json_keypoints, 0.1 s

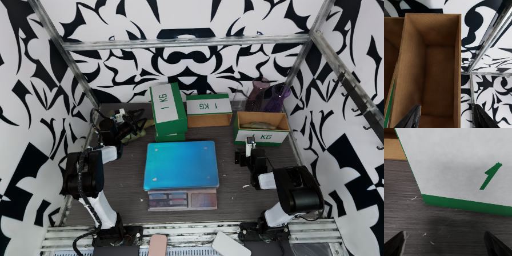R 364 -286 52, 85 1 -52, 5 -100 6, 91. L 489 217 204, 74 -67 -5, 4 -3 100, 61. Camera -117 -9 959, 57 -1 -82, -3 -100 -1
{"right": {"points": [262.0, -287.1, 114.6, 361.4, -230.2, 48.5, 366.9, -341.1, 55.0]}, "left": {"points": [400.0, 296.6, 210.0, 490.9, 215.6, 244.7, 487.5, 217.6, 163.7]}}

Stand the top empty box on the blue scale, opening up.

{"left": {"points": [404.0, 295.9, 220.2, 491.2, 213.2, 259.8, 491.1, 213.7, 179.4]}}
